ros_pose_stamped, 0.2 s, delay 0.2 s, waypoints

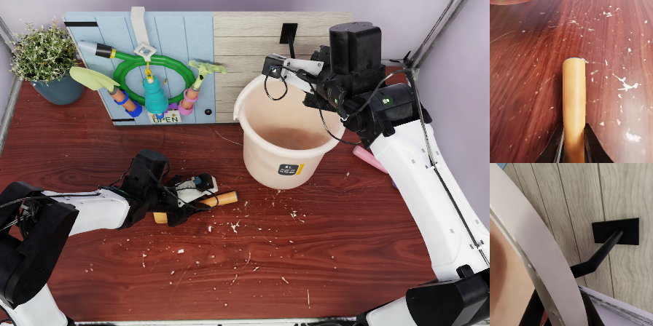R 455 -178 320, 79 10 -61, 62 -21 76, 13. L 300 37 18, 16 -76 -64, -98 -20 0, 18. Camera -7 -7 861, 44 -6 -90, -2 -100 5
right_pose: {position: {x: 0.4546, y: -0.1777, z: 0.3200}, orientation: {x: 0.686, y: 0.579, z: 0.369, w: 0.241}}
right_gripper: {position: 0.0128}
left_pose: {position: {x: 0.2996, y: 0.0368, z: 0.0178}, orientation: {x: 0.702, y: -0.570, z: 0.331, w: 0.269}}
left_gripper: {position: 0.0185}

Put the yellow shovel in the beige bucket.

right_pose: {position: {x: 0.4511, y: -0.1779, z: 0.3252}, orientation: {x: 0.683, y: 0.579, z: 0.373, w: 0.242}}
right_gripper: {position: 0.0000}
left_pose: {position: {x: 0.2998, y: 0.0369, z: 0.0176}, orientation: {x: 0.702, y: -0.570, z: 0.333, w: 0.266}}
left_gripper: {position: 0.0000}
